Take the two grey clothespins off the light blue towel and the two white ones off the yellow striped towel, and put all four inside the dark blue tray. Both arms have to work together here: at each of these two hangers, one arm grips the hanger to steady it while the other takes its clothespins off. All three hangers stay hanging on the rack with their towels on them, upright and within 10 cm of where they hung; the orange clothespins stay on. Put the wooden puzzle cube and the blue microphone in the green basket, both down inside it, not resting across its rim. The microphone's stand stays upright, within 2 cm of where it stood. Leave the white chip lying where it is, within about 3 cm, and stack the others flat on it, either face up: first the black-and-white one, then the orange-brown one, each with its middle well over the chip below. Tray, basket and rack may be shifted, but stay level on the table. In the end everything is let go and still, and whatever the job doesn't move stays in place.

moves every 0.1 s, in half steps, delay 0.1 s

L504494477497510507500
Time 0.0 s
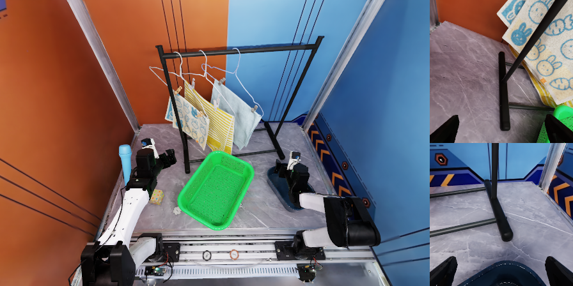C550 R593694381513533594599499486094 L439669376506545589593465512094

L509488455493520514500
L502458430498526521500
L493432416503530524500
L479416412505528526500
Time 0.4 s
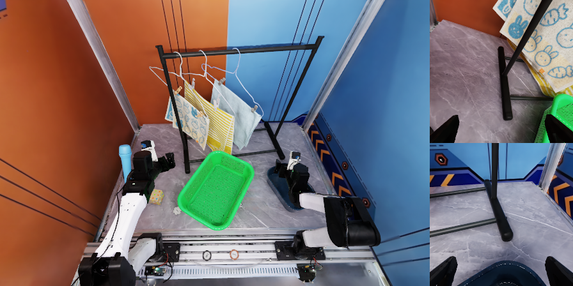C550 R593694381513533594599499486094 L439667370509547588595470507094

L475412413505526527500
L470434418500522529495
L468456423495518527495
L476476440492516522500
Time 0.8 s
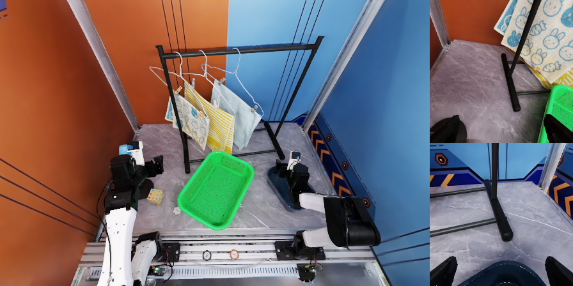C550 R593694381513533594599499486094 L431652358508544590599483500091

L468490449490514522500
L457494456488512523500
L458494463490510520500
L460500471489510518495
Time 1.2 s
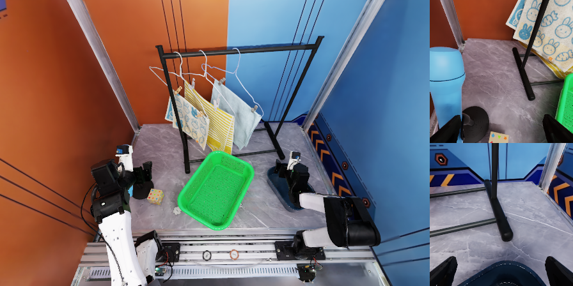C550 R593694381513533594599499486094 L421650350502548588600494501089

L463512479489510514495
L462514481490508512500
L466508484494506509500
L482496489498508509500
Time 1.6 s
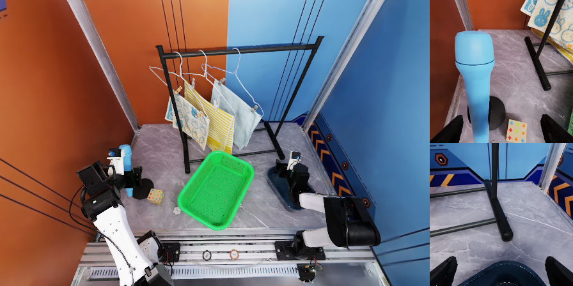C550 R593694381513533594599499486094 L412654346497555583600500503085

L488492490500508508500
L492490489502506508500
L490490490503504505500
L493492493
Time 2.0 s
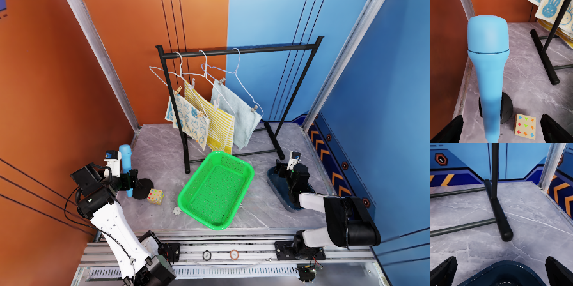C550 R593694381513533594599499486094 L408657345495558581600504503085

L493494493500504502500
L495496495
L495498493500504502500
L497494495
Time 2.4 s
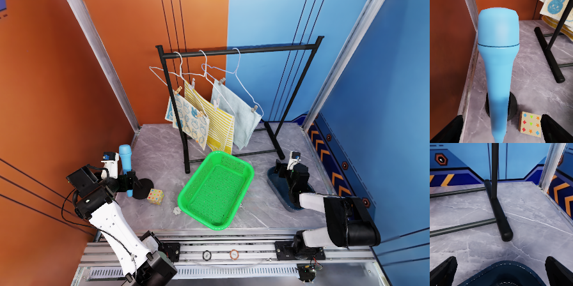C550 R593694381513533594599499486094 L405658343494559581600505504085

L502492498
L506492499
L508492500
L508492500
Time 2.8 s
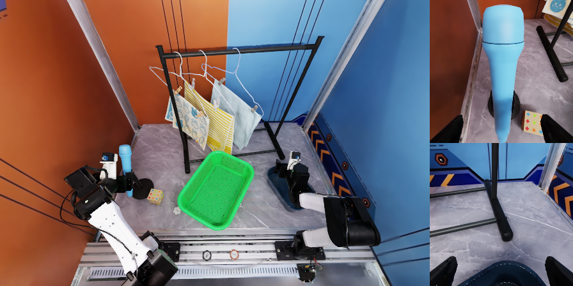C550 R593694381513533593599499486094 L404658343493559581600507504085

L508492500
L508492500
L506492501
L504492499
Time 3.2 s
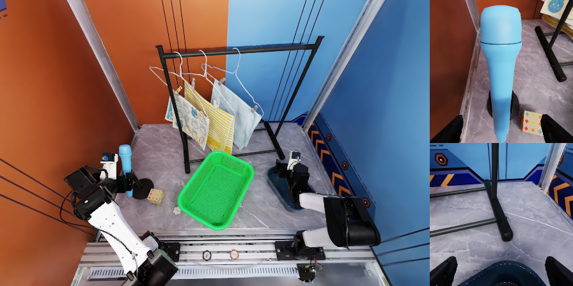C550 R593694381513533593599499486094 L405658343494559581600506503085

L502492500
L500492500
L500496500
hold
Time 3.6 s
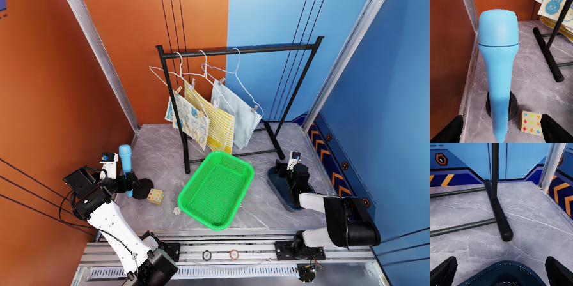C550 R593694381513533593599499486094 L405657343495558581600505502085

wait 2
L491506526500498502500
L487508547
L480512561501496504500
L477508547501492506500
L475512538501490506493
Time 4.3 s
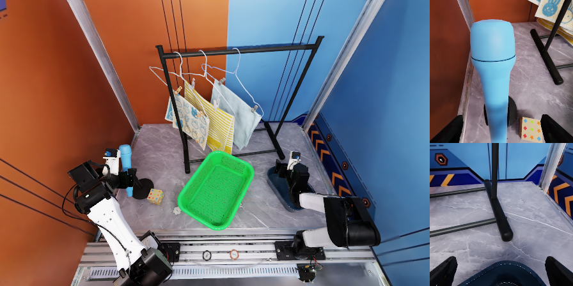C550 R593694381513533593599499486094 L405658349498558581600505499085

L482512530503490505493
L486520531501492504487
L487528529498494500490
L488524521498494500495
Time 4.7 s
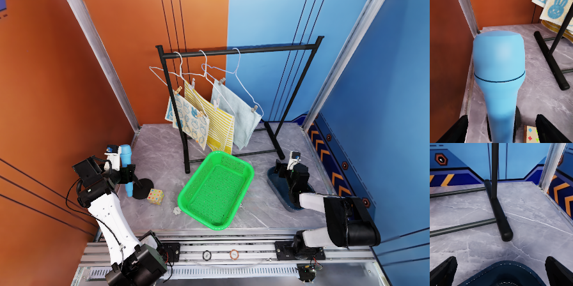C550 R593694381513533593599499486094 L404659353496558582600507500072

L489522516498494500486
L493522514498494500493
L495526515498496500490
L495530515498496498494
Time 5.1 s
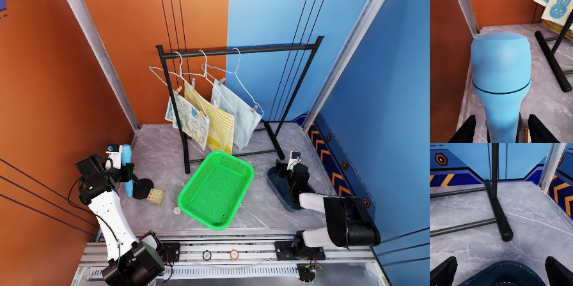C550 R593694381513533593599499486094 L404660355496558581600506500058

L495528515498496498495
L494524511
L494518509
L493516505498494502500
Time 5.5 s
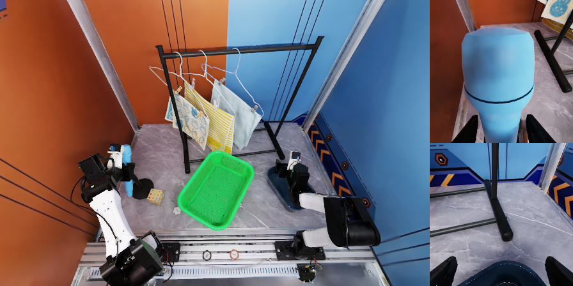C550 R593694381513533593599499486094 L404662357497558581600505499053

L493516505498494500500
L495516503498494500500
L495516503
L495514503
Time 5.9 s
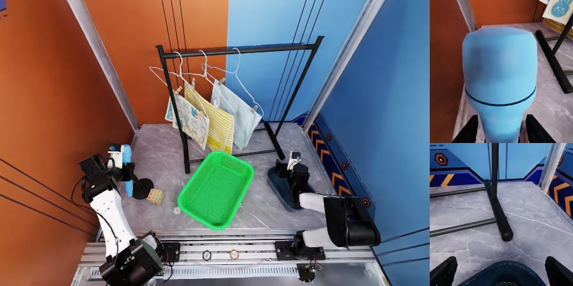C550 R593694381513533593599499486094 L404663357497558581600505500053

L496506503
L496502501
hold
hold
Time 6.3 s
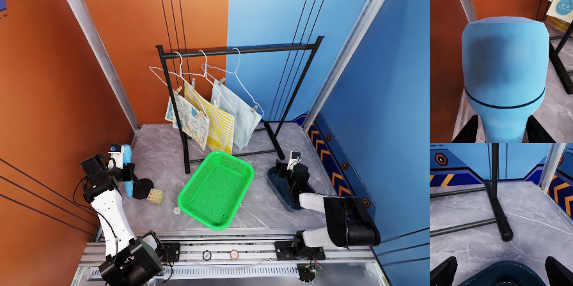C550 R593694381513533593599499486094 L403664358495559581600506502053

hold
L500500500498502500493
L500500500498502500493
L500500500500502500486
L502498500500500500486
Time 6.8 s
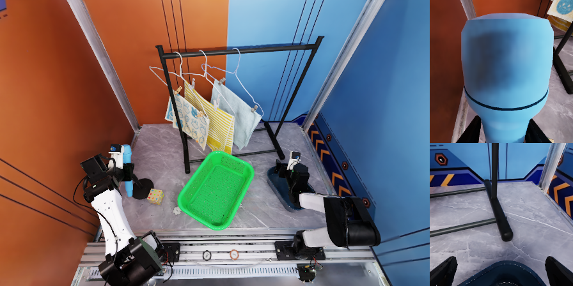C550 R593694381513533593599499486094 L403664358495559580600506502044

L502496500500500500486
L502496498500500502486
L500496498500500502493
L500496498500500502493
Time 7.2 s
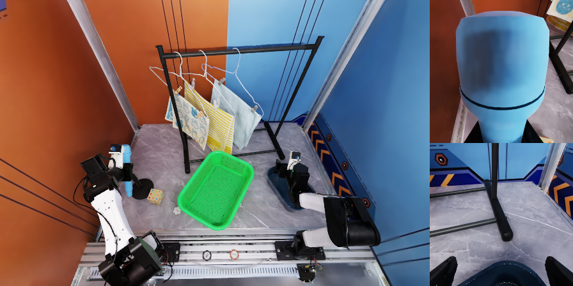C550 R593694381513533593599499486094 L403664358495559580600505502036

L500494502500500500493
L501490504
L502482510
L501474516
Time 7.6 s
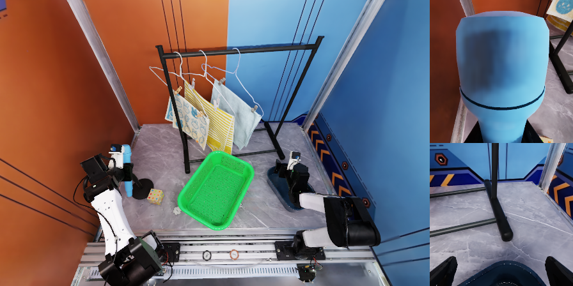C550 R593694381513533593599499486094 L403664358495560580600505502036

L499476515
L498482511
L497490505
L499490504
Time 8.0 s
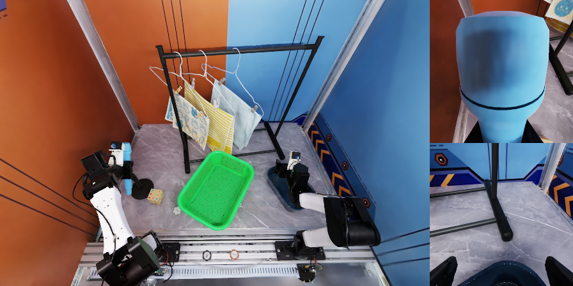C550 R593694381513533593599499486094 L404662359495560580600506501036

L499490504
L499490504
L499490504
L499494504
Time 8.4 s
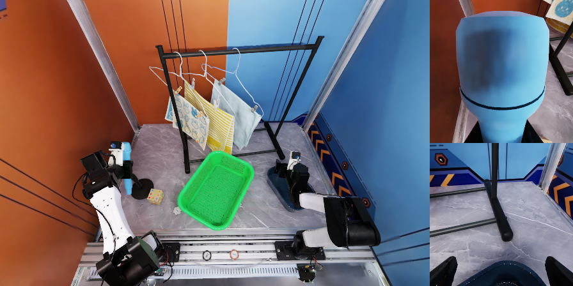C550 R593694381513533593599499486094 L404662359495560580600506502036

L498496502
hold
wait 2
L499492506
L500484510498498500490
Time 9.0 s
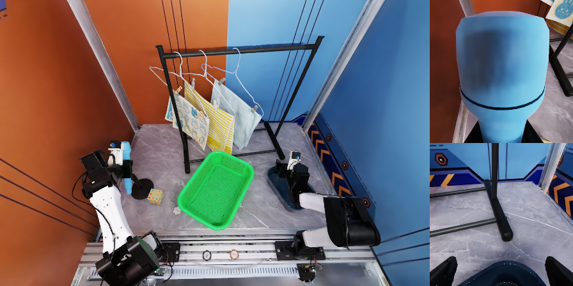C550 R593694381513533593599499486094 L403661360495560580600505502036

L502470520
L503462526
L501464526
L501468526
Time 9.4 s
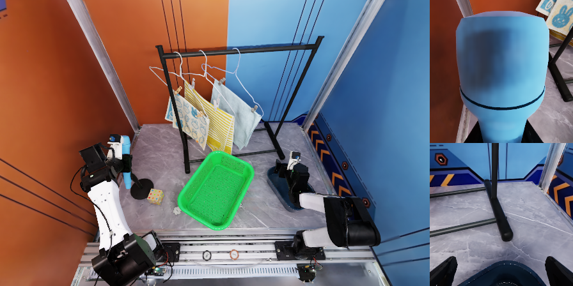C550 R593694381513533593599499486094 L404655364495558581600507501036

L501472524495496497490
L501472524495498497490
L500472522495498497490
L500472522495498497490
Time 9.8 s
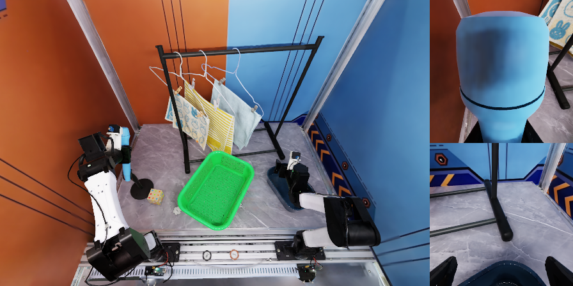C550 R593694381513533593599499486094 L404648369495558581600506501036

L502474520494496499490
L502476520493496497490
L504474522491496498490
L505470526491496496490
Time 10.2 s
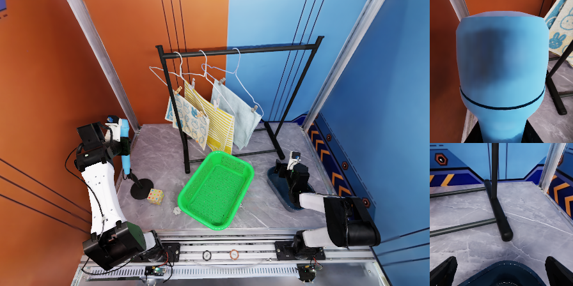C550 R593694381513533593599499486094 L405641374496558581600506501036

L502450530494498499490
L500434531498498500490
L497456517
L500488502496498499490
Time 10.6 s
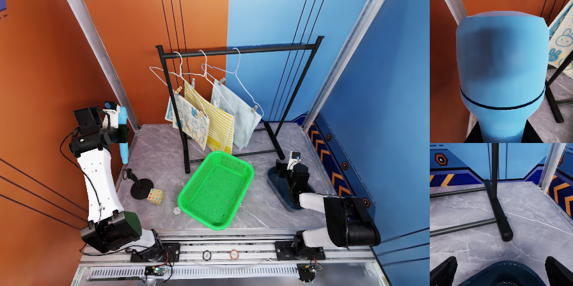C550 R593694381513533593599499486094 L405630380495557582600507501036

L500520492491498496490
L501526494491498496490
L499520496493498497490
L498518498493498497490
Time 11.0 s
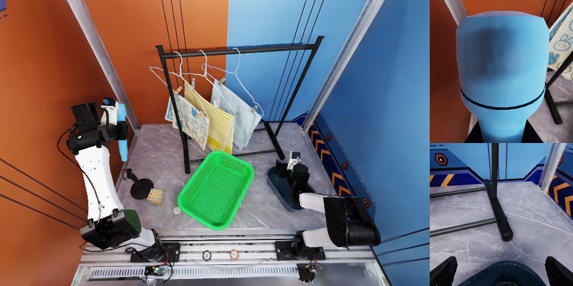C550 R593694381513533593599499486094 L405628380495557582600507501036

L498518498493498497490
L498516500
L498512500
L498508500
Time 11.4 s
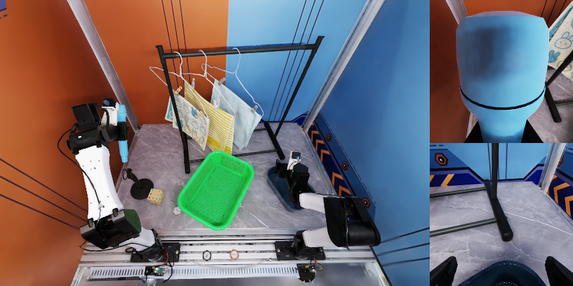C550 R593694381513533593599499486094 L405629380495559581600506501036

L500504500
hold
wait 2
L526512495491498496490
L551522488484498489490
